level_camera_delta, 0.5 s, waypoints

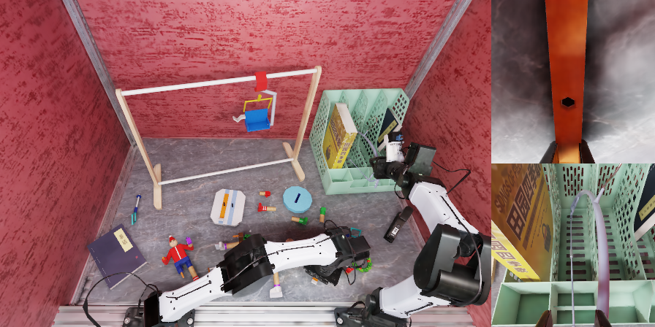R 466 676 570, -5 56 83, 100 0 6, 30. L 247 872 249, 1 100 0, 86 -1 -51, 16. Camera 890, 1 77 63, 100 -2 0

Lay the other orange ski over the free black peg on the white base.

R500500500499499500501 L495475500501500501484
